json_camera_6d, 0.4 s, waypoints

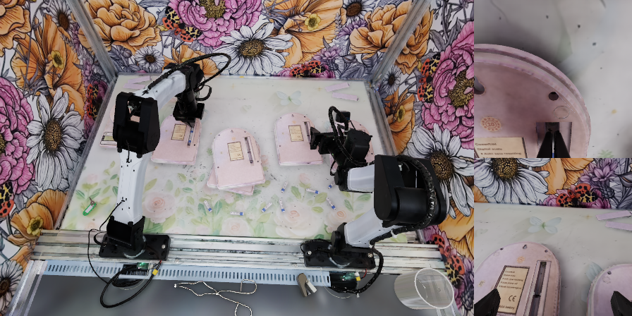R 302 -97 902, -14 -66 74, 99 -10 11, 93. L -168 -125 1000, 0 51 86, 99 10 -6, 3. Camera 842, 0 -51 -86
{"right": {"position": [0.302, -0.097, 0.902], "rotation": [0.002, -0.745, -0.667, 0.989, -0.095, 0.109], "gripper": 0.093}, "left": {"position": [-0.168, -0.125, 1.000], "rotation": [0.113, -0.852, 0.510, 0.994, 0.096, -0.060], "gripper": 0.003}}

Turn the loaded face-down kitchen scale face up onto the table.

{"right": {"position": [0.301, -0.097, 0.901], "rotation": [0.002, -0.744, -0.668, 0.989, -0.096, 0.110], "gripper": 0.093}, "left": {"position": [-0.167, -0.154, 0.961], "rotation": [0.123, -0.872, 0.474, 0.992, 0.105, -0.064], "gripper": 0.004}}
